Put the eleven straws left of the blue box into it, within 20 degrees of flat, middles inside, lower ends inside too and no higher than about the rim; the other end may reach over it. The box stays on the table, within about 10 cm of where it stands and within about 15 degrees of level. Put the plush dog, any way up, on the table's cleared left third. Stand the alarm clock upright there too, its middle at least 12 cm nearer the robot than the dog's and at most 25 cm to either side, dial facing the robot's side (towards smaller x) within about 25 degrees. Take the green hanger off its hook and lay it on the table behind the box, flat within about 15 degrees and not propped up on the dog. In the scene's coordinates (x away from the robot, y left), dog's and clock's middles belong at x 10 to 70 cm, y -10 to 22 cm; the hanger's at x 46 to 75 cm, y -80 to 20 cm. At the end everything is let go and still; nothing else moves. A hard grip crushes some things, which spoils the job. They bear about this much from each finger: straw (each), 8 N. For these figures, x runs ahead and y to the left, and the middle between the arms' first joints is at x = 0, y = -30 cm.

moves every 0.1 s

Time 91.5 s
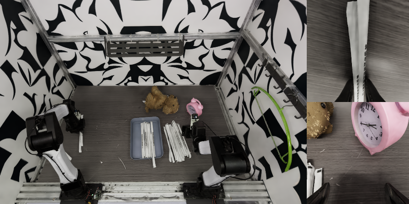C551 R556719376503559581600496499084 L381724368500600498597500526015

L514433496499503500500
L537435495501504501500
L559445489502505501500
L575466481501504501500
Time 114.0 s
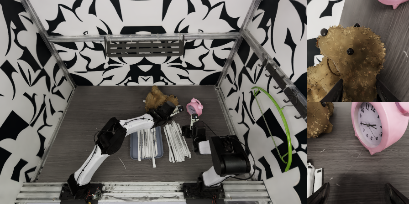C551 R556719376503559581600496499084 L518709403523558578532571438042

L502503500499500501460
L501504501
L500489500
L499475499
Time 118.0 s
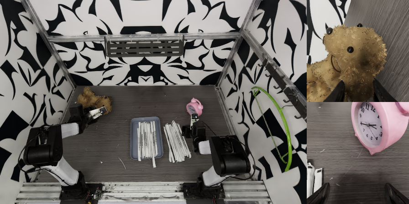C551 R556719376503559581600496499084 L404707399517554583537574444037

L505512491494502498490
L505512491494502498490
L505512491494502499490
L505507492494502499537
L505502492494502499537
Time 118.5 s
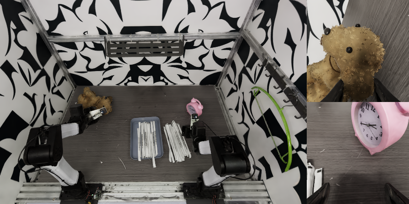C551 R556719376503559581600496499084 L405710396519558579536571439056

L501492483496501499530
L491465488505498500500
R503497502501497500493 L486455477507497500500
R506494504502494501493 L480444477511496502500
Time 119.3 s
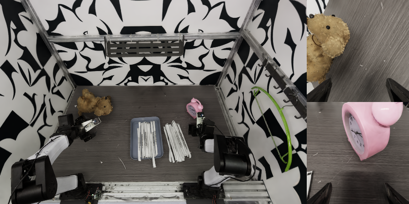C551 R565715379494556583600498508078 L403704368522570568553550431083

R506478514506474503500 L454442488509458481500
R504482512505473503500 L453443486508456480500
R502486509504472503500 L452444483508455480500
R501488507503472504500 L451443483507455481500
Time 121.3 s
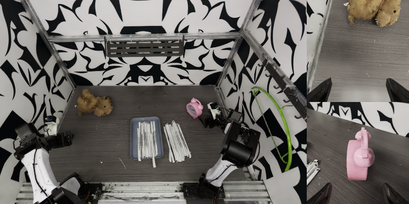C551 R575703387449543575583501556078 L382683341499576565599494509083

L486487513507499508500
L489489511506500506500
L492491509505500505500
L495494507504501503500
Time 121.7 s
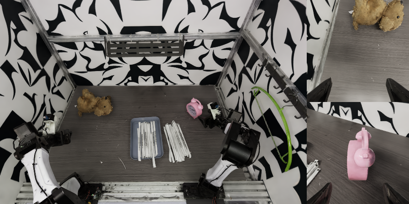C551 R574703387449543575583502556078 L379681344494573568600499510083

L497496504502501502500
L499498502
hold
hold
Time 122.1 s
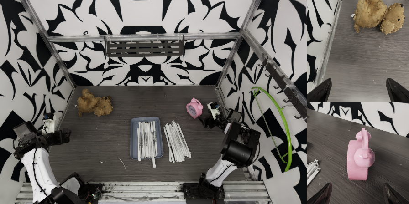C551 R574703387449543575583502556078 L379680345493572569600500510083

L502501499
L502501499
L502501500
L502501500
L502501499
L502501500
L502501500
R495504507 L502501499
R491507514
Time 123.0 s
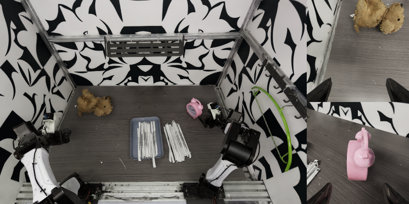C551 R574703388449543575583502556078 L379680345493572569600500509083

R488511521
R485512525
R486511527501503498500
R487510528501504498500
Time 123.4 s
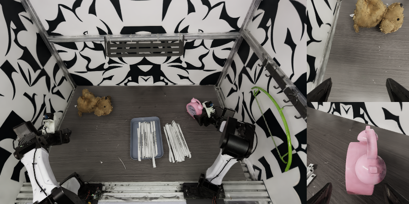C551 R569708394447543573582502558078 L379680345494572569600500509083

R490508525501504498500
R493505522501504499500
R498502514501504499500
R500500509501503499500
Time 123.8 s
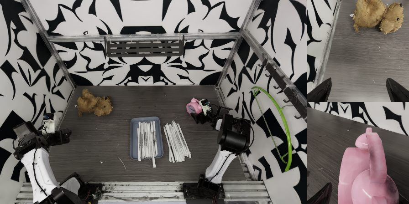C551 R566710399449544574583502556078 L379680344494572569600500509083

R501499505
R500500504
R500501503
R500501503
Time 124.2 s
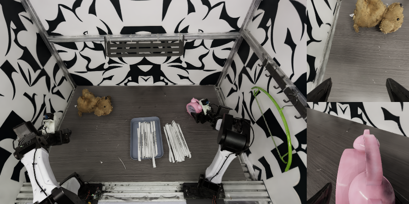C551 R567710400450543575583501556078 L379680344494572569600500509083

R499501502
R499501502
hold
hold
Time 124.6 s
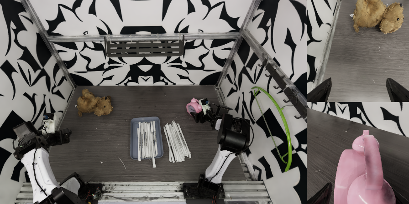C551 R566710400450544575584501555078 L379680344494572569600500509083

hold
hold
hold
R500499500500500500460
R500500499500500500460
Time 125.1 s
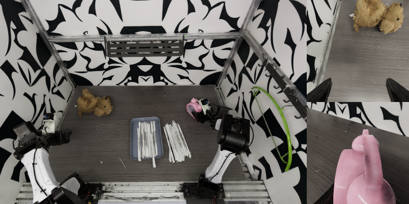C551 R566710400450544575584501555050 L379680344494572569600500509083

R500500500500500500460
R500500499500500500460
R500500499500500500460
R500500499500500500460
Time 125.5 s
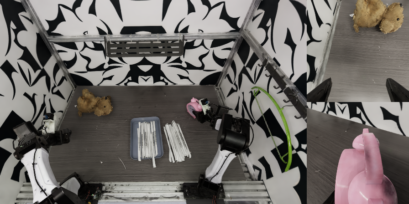C551 R566710400450544575584501555041 L379680344494572569600500509083

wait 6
R500486499
R500471499
R492448497500495500490
R485425497502490500490
R461431491504484499490
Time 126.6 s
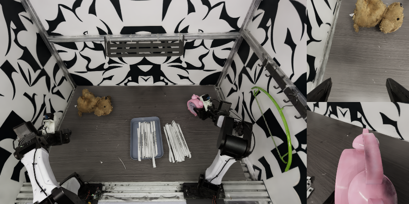C551 R565698401449545574583501556041 L379680344494572569600500509083

R435451480503480501490
R415482468499478502490
R412498465497479503490
R417500466498481502490
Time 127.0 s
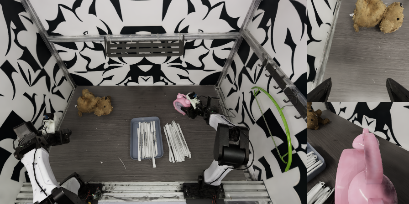C551 R540692393434545560568501573041 L379680344494572569600500509083

R422494471501483502490
R425489475503485502490
R426487477504486502490
R426487479505487502490
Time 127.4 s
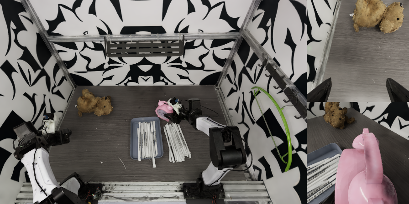C551 R513694383423547544551504586041 L379680344494572569600500509083

R426487480505487502490
R426488481505488502490
R426491482504488502490
R425492486503488502490
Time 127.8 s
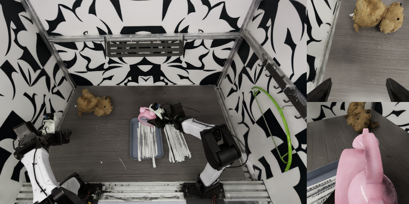C551 R488695373417547529535504594041 L379680344494572569600500509083

R424489488504488503490
R423486489505488503490
R422486487505488504490
R421486486504488504490
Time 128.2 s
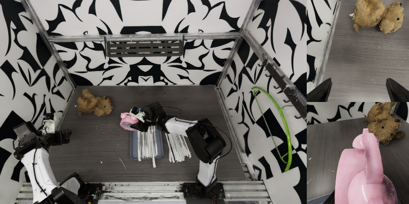C551 R466696367413547517521503598041 L379680344494572569600500509083

R422488485503487504490
R422489484503487503490
R422491483502487502490
R427501482501491502490
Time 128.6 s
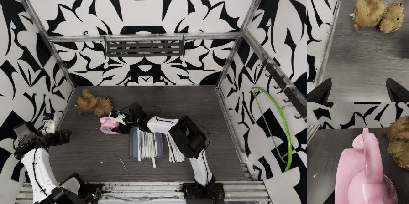C551 R436695360410544502503500600041 L379680344494572569600500509083

R431510481500494501490
R455526488
R473534496
R490529504
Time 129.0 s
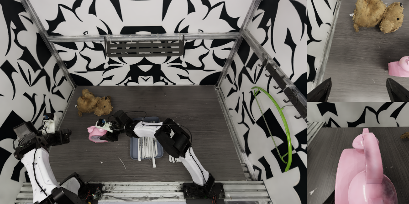C551 R422706353412547496497503600041 L379680344494572569600500509083

R495518510502503504490
R496507508503502505490
R496503507503501505490
R497501506502501504490
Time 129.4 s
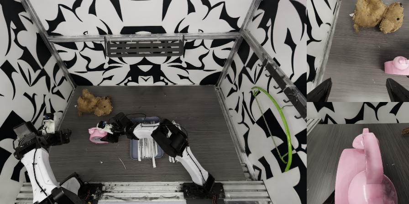C551 R421710354411546497498502600041 L379680344494572569600500509083

R498501505501501503490
R499501505
R500501504
R500501504
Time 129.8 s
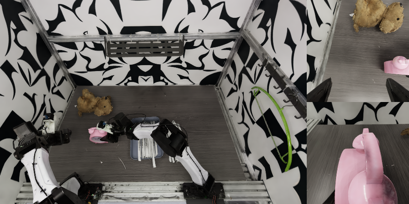C551 R421710355411545498498501600041 L379680344494572569600500509083

R500501504
R500501504
R500501503
R501500503
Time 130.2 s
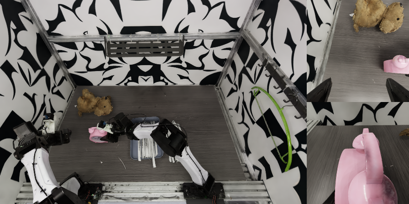C551 R420711355410544498498501600041 L379680344494572569600500509083

hold
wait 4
R500501499
R500502499
R500502499500500500535
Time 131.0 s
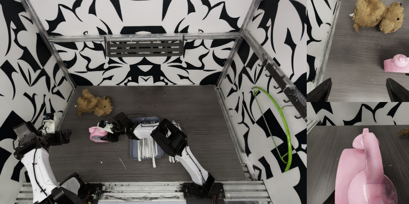C551 R421711356410544499499501600043 L379680344494572569600500509083

R500502499500500500535
R500502499500500500531
R501504498
R501505498
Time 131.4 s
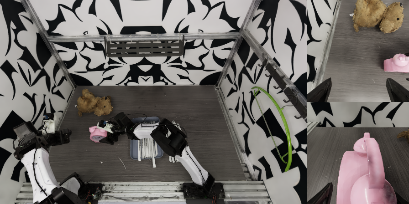C551 R420710356410543499499500600075 L379680344494572569600500509083

R501506498
R501505498
R513499498
R526493499
R541481500
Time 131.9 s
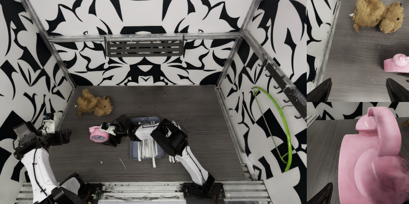C551 R426716355412548498500504600075 L379680344494572569600500509083

R547456504503499503500
R547438513509500506464
R547436518513502506464
R550444531519506504481
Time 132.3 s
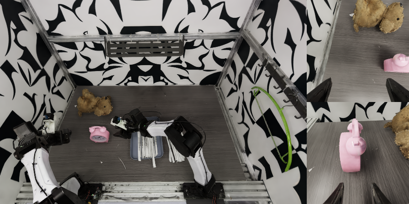C551 R442704360411545505505499600040 L379680344494572569600500509083

R555453541523510501500
R558455549527513500500
R561453553530515499500
R564450551532516497500
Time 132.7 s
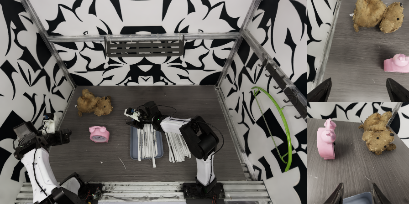C551 R462694375414543527520478596040 L379680344494572569600500509083

R566447549533517496500
R569446544533518494500
R572447540533519492500
R576448535533520491500
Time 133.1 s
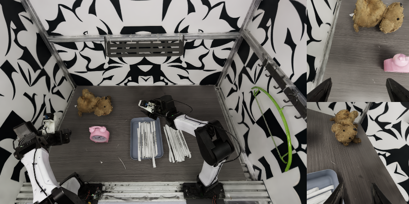C551 R484683389425537554535452581040 L379680344494572569600500509083

R578449530532521490500
R581450524531522487500
R582449519530523485500
R584449512529524483500
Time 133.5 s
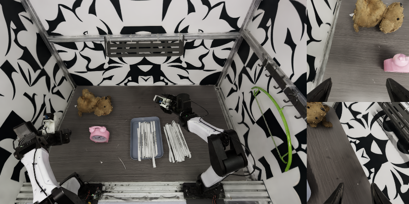C551 R510672397444528578543430557040 L379680344494572569600500509083

R586450507528524482500
R587452500526525480500
R587453495525526479500
R586454486522527477500
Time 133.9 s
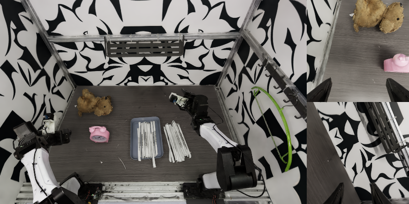C551 R538662397471518594540413529040 L379680344494572569600500509083

R585455480521529476500
R584456472520530476500
R583459467519531475500
R581461460516532474500
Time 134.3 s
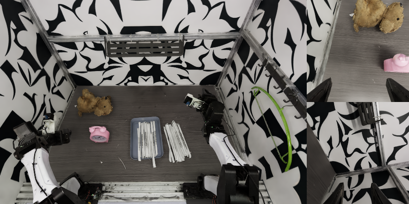C551 R565654389502505600524403505040 L379680344494572569600500509083

R579461454513534474500
R574461446512535473500
R571463440511536473500
R566468433508538473500
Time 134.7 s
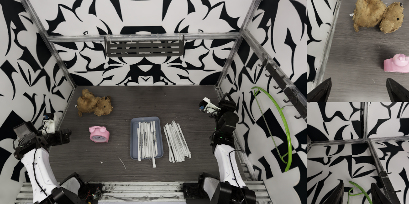C551 R586647376532493595502400492040 L379680344494572569600500509083

R561470428505540474500
R553471425504540475500
R547473423502539476500
R542477436501535480500
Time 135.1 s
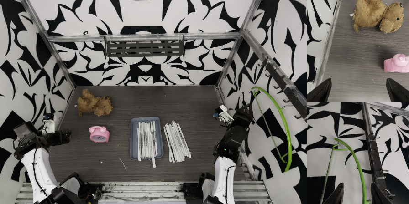C551 R606641352565478573473404495040 L379680344494572569600500509083

R537477449501530482500
R529477472501519487500
R523480488501511491500
R512482495502505494500
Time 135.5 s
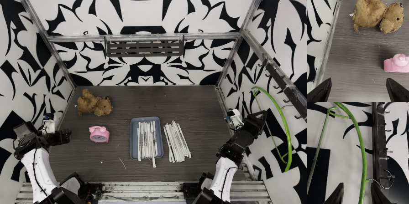C551 R617640344577474559465406505040 L379680344494572569600500509084

R502477496504502494500
R496472494505501493500
R494470493506500493500
R494472493506500494500
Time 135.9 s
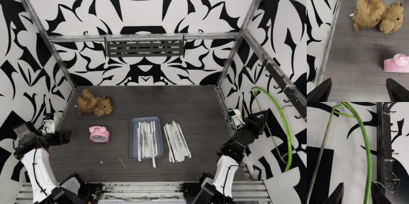C551 R618641344577475558465407506040 L379680344494572569600500509084

R494473493505500494500
R495477494505501495500
R498487496503501497500
R500497499
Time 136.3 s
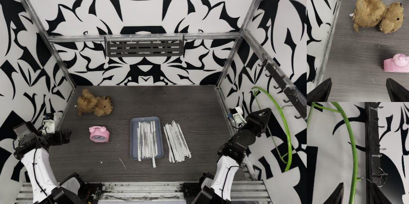C551 R617634343576468557460408501040 L379680344494572569600500509084

hold
R501502501
R501502501
R501502501
R501502500
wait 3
R510498507
R519494513
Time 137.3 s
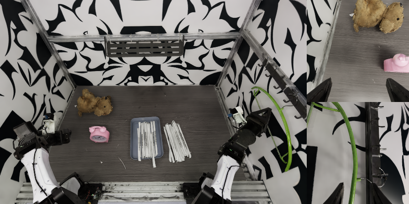C551 R618633343576468556460408502040 L379680344494572569600500509084

R526488519
R528487521
R522486519502497499500
R516481514503496497500
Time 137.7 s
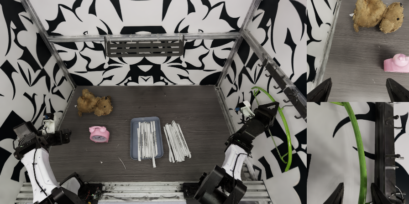C551 R628632350578471555462408506040 L379680344494572569600500509084

R508486508504496497500
R502492505503497498500
R498496503502497499500
R497497502502497500500
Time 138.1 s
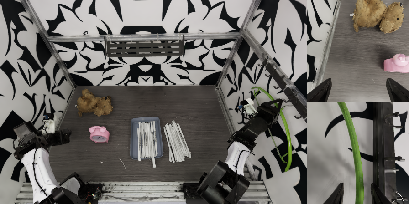C551 R630630351578469555461408505040 L379680344494572569600500509084

R498497502502497500500
R497497502502497500500
R498497501502497500500
R498497501
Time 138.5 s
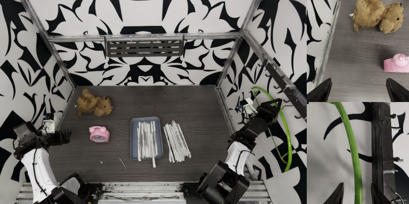C551 R630630352576469557461408503040 L379680344494572569600500509084

R499498500
R500498499
hold
hold
